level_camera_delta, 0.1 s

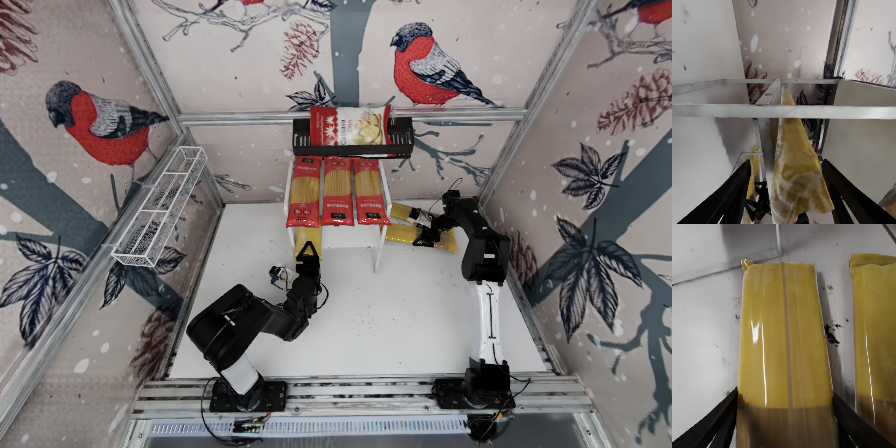R 310 881 661, -56 81 15, 30 3 95, 80. L -92 722 483, -1 1 100, 0 -100 1, 71. Camera 900, -1 77 64, 100 1 0

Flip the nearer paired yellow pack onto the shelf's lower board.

R500461502506499503459 L502500473500502500501
